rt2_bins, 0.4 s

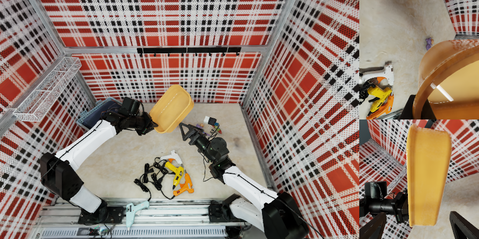R 308 -100 309, 77 62 13, 48 -44 -75, 86. L 363 55 241, 38 -59 -71, 40 -59 70, 5. Camera -126 -69 881, 64 0 -77, -1 -100 0

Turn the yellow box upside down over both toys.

0 145 140 120 125 133 129 1 128 128 128 128 128 128 255
